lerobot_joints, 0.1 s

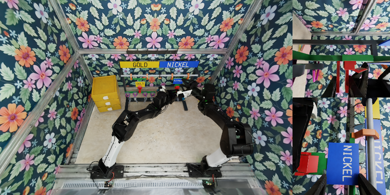R joints 2 92 62 31 -35 -93, 481 -193 316, 80 60 1, -5 5 100, 51. L joints -44 127 93 36 7 -91, 463 -166 244, 63 -77 3, -1 2 100, 16. Camera -117 68 886, 63 -1 -77, -1 -100 0
{"right_j1.pos": 1.7, "right_j2.pos": 91.6, "right_j3.pos": 62.2, "right_j4.pos": 31.3, "right_j5.pos": -35.3, "right_j6.pos": -92.7, "right_grip.pos": 58, "left_j1.pos": -44.1, "left_j2.pos": 127.3, "left_j3.pos": 93.2, "left_j4.pos": 36.4, "left_j5.pos": 6.8, "left_j6.pos": -90.8, "left_grip.pos": 18}

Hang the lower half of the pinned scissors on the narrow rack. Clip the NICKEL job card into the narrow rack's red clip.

{"right_j1.pos": 1.1, "right_j2.pos": 92.5, "right_j3.pos": 59.7, "right_j4.pos": 33.0, "right_j5.pos": -35.7, "right_j6.pos": -92.1, "right_grip.pos": 51, "left_j1.pos": -43.9, "left_j2.pos": 127.4, "left_j3.pos": 93.0, "left_j4.pos": 36.5, "left_j5.pos": 6.5, "left_j6.pos": -89.4, "left_grip.pos": 2}
